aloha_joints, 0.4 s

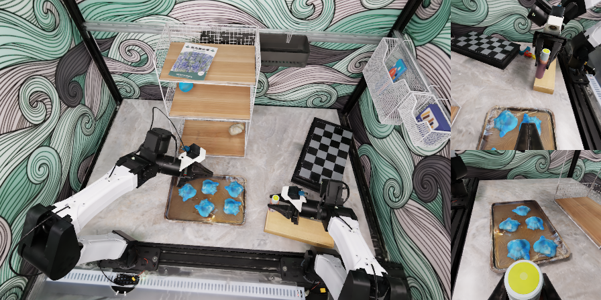R joints -7 55 21 -27 -72 -63, 182 -163 141, 25 93 -28, 97 -25 5, 27. L joints -23 72 48 -18 59 34, 223 49 226, 1 -94 -35, -100 -3 5, 0. Camera -132 -21 894, 56 3 -83, 6 -100 1
[-0.410, 1.260, 0.846, -0.321, 1.022, 0.595, 0.00, -0.117, 0.968, 0.359, -0.470, -1.253, -1.103, 0.30]

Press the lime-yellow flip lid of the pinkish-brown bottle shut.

[-0.409, 1.252, 0.839, -0.290, 0.974, 0.590, 0.00, -0.413, 1.093, 0.355, -0.995, -1.312, -1.736, 0.00]
